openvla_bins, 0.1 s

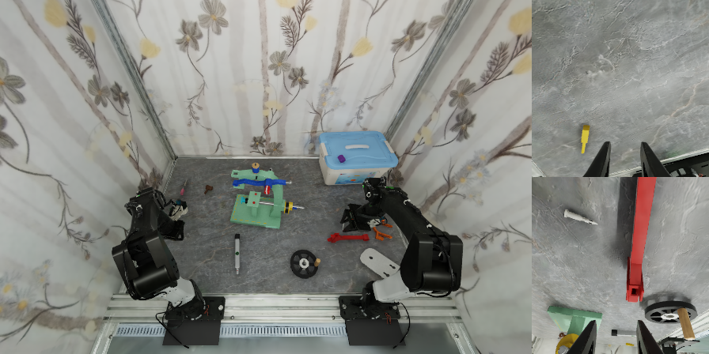R 313 194 858, -39 55 74, 7 82 -57, 34. L -339 232 837, 15 63 77, 97 7 -25, 26. Camera 897, 0 -63 -78

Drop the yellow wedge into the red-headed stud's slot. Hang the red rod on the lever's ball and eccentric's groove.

127 128 128 128 127 128 91 125 130 129 124 128 133 70
